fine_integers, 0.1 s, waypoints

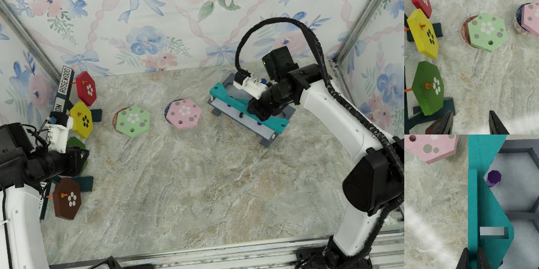R 429 -125 175, 28 35 -89, 73 -69 -4, 9. L 312 364 227, 59 -17 -79, -22 -97 5, 38. Camera 3 52 853, 47 -2 -88, -9 -100 -2
42909,-12545,17489,-26333,-11196,-6006,893,31166,36445,22655,28494,-3003,9656,3832

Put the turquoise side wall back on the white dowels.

43474,-11961,17895,-26127,-11311,-6962,0,31179,36431,22625,28498,-3011,9649,3846
